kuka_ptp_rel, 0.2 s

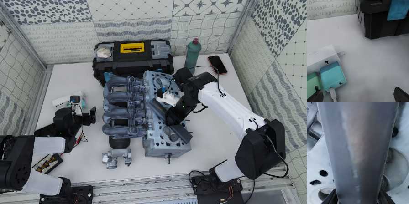R joints 21 86 73 -71 -22 -22, 236 -138 152, -6 40 -92, 70 -64 -32, 50. L joints -7 89 20 44 0 5, 377 259 67, 89 -12 -43, -15 -99 -5, 88. Camera -90 -45 826, 53 -3 -85, -8 -100 -1

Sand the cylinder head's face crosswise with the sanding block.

R: PTP_REL {A1 -1.78, A2 6.21, A3 6.86, A4 -1.42, A5 -0.15, A6 -1.97}
R: GRIP(7.2)
